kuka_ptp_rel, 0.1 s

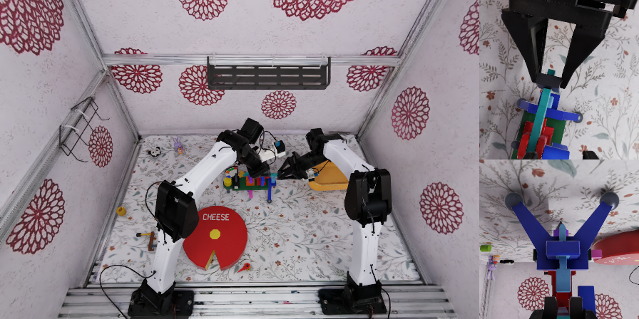R joints 8 126 106 -65 -49 100, 421 -114 127, -3 75 -66, -100 -3 1, 25. L joints -35 124 123 -61 22 34, 392 -42 191, 15 -56 -82, -97 -26 0, 29. Camera -129 61 885, 64 -1 -77, -1 -100 0

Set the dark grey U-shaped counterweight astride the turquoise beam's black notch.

R: PTP_REL {A1 0.03, A2 0.00, A3 -0.01, A4 0.05, A5 0.00, A6 0.00}
R: GRIP(16.4)
L: GRIP(29.8)
